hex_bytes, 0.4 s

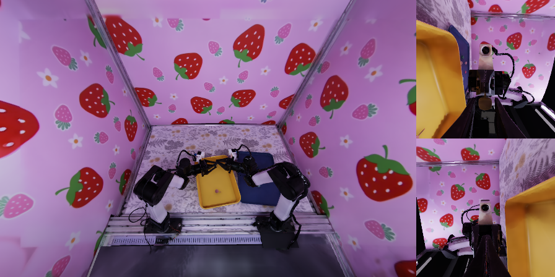R 59 732 416, -95 2 31, 1 100 -3, 1. L 38 731 392, 97 1 25, 0 -100 3, 32. Camera 889, 0 78 63, 100 0 0

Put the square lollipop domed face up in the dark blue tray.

80E84160D711801837FFB7EA7F27548757EF8B3A6F
